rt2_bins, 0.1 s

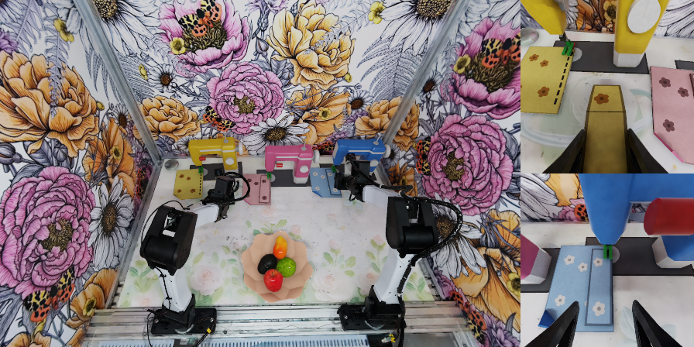R 521 -314 95, 76 -1 -65, -2 -100 0, 61. L 464 218 76, 76 12 -64, 14 -99 -2, 49. Camera -136 68 912, 64 -2 -76, -2 -100 0

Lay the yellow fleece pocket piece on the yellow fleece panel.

0 128 128 128 128 128 128 91 129 139 128 128 128 128 136
